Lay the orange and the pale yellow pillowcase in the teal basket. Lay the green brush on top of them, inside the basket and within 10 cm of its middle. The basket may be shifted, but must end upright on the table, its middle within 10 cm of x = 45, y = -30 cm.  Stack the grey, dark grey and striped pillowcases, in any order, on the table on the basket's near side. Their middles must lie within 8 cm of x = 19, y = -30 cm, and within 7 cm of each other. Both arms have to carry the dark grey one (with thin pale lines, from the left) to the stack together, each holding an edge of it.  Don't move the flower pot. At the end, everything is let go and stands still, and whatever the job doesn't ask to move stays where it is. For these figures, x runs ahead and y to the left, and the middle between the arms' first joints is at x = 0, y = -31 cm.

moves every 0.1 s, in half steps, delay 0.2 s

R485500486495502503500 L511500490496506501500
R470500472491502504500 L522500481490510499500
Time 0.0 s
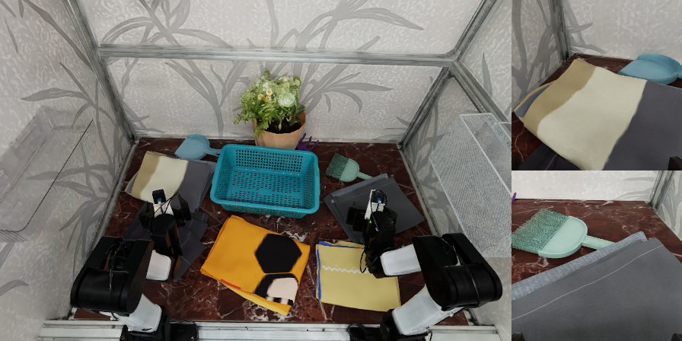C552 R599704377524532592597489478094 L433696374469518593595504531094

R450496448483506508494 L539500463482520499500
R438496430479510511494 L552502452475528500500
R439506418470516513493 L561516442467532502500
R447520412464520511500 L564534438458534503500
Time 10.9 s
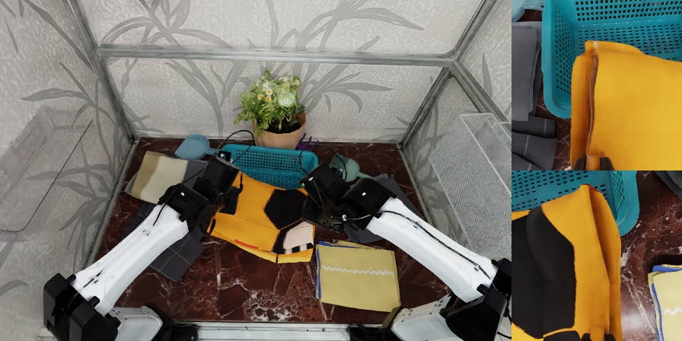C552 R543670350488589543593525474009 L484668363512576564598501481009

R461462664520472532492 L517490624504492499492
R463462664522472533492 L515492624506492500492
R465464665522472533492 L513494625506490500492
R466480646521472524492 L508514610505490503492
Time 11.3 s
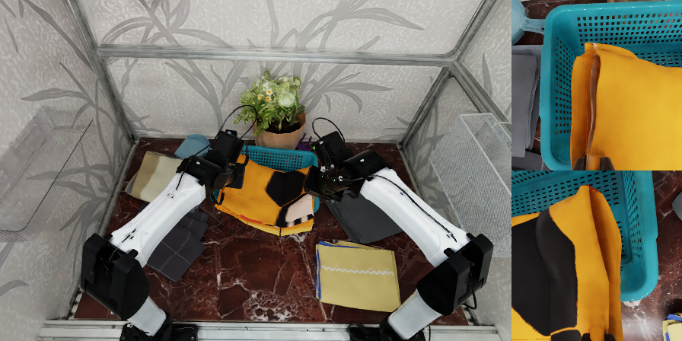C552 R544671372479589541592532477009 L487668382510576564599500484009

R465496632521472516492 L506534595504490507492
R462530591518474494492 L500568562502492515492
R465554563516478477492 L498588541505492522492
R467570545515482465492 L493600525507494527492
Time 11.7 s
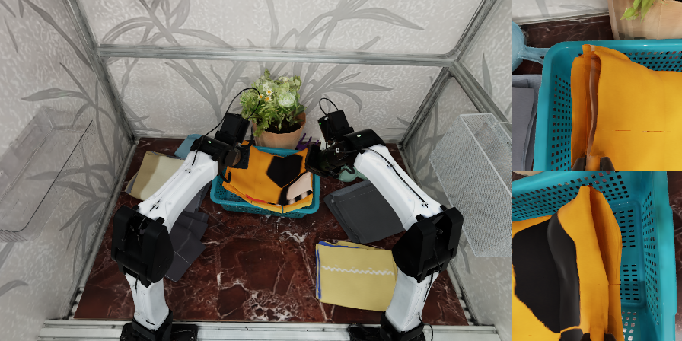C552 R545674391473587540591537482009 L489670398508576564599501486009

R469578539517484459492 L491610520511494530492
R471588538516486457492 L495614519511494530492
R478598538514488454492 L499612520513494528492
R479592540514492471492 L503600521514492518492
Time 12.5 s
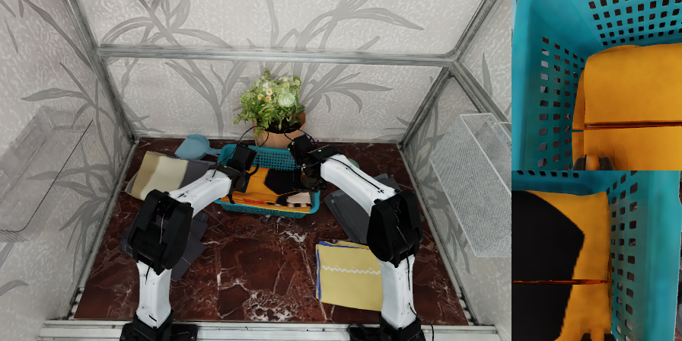C552 R549702392510593534599492491009 L484702400489577563595527484009

R454498540518494517529 L510510517512492495530
R454500533514492516522 L507512512509494496522
R461502523509492513500 L504516509507492498500
R462504519507492512500 L502516509507492498500
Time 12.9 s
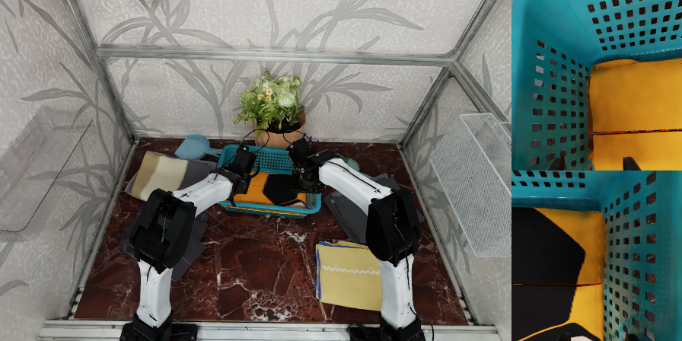C552 R548704395510592539599494489036 L485703401490575566595526485037

R462504517507492512500 L500518506505492497500
R465506514505492512500 L499516504504492499500
R471508509502492509500 L495512503502492501500
R481510503500494506500 L495502503502494501500
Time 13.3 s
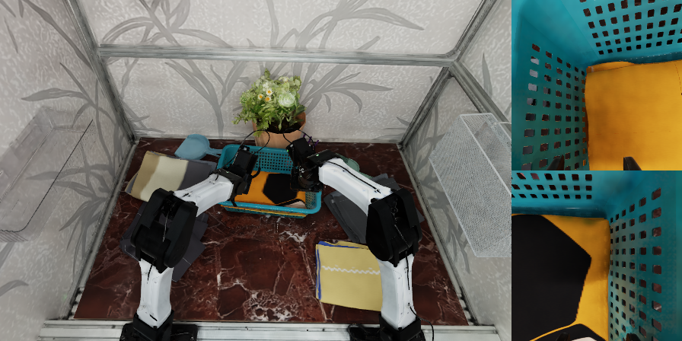C552 R546703397507591542599497489037 L486704402490574567596525486037

R489508501 L497496503
R496502501 L498496501
L499496502
hold
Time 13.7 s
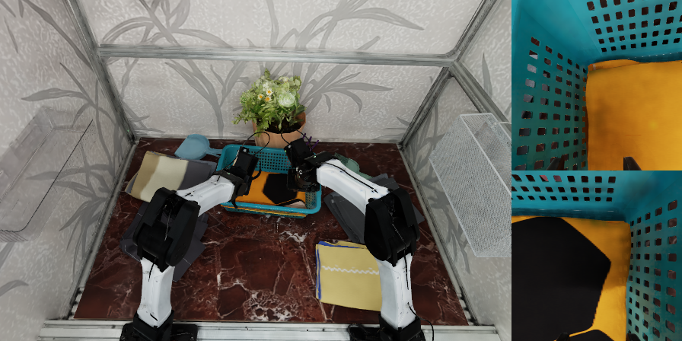C552 R543704397503590543600501491037 L486706402488573567596525489037

hold
hold
R502474494 L502474492
R501448488 L505450483
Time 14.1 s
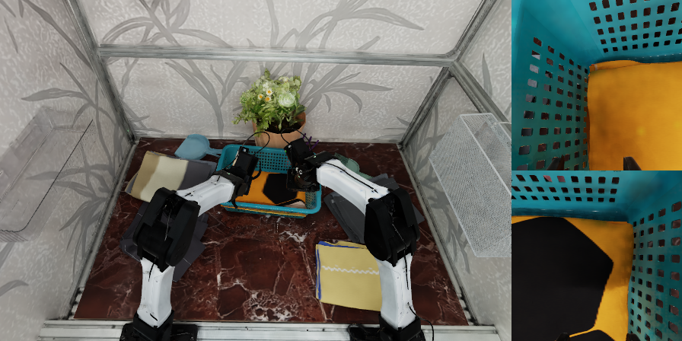C552 R543704398503590543600501492037 L486706402488573567596525490037

R511414472 L516422461
R521384458500502500500 L530394442503500495500
R553378425498504501500 L555390415506500491500
R577378402498504501500 L573402395505498487500
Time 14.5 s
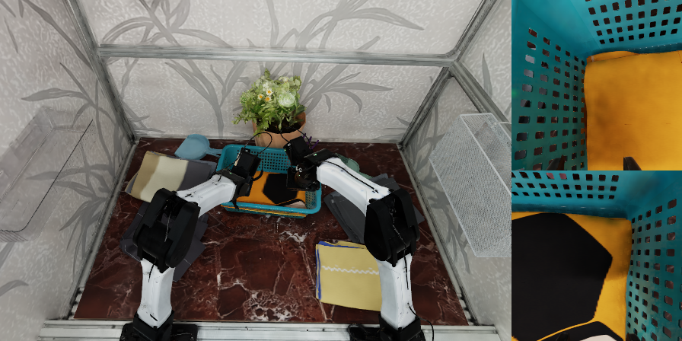C552 R543702396504591541600499493037 L487704399487575565596527488037

R597414381495506503500 L583432381504496486500
R610456374491508502500 L580454376499494487500
R614494375489508501507 L574468377499492489500
R608510379489506501507 L569474378499488487500
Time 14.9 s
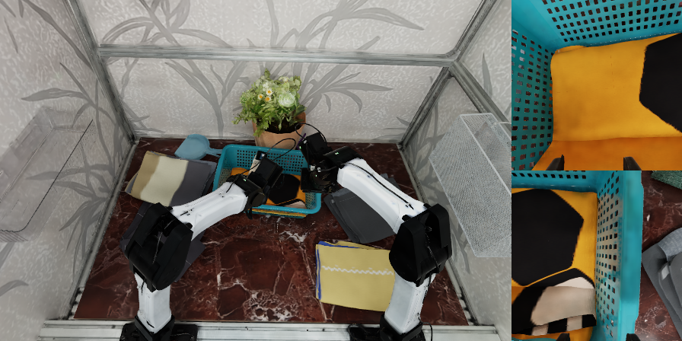C552 R553687381503592540600500492037 L503692383494573568596522485038

R603508384493504502506 L569482380502488486506
R597504389497504503500 L570488384502486484506
R596502393499504504505 L569502386502486486507
R595506390499504504500 L570516390501486488500
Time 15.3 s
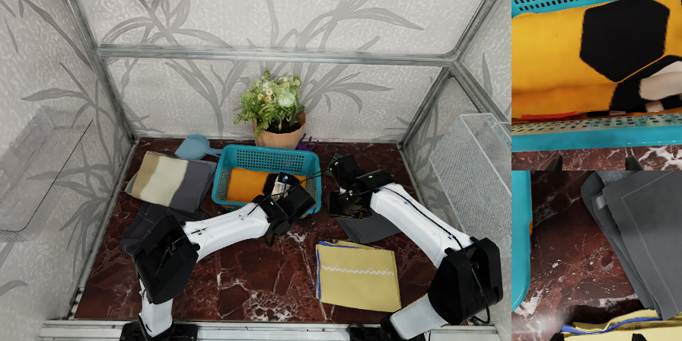C552 R571691361506595531599498488044 L519692362498575566597517483041

R595510389497502503506 L572532393501486490506
R595514382493500502500 L568542392498488493500
R594518378491500502505 L567538394500488492506
R591522375489498501500 L569532394500488492505
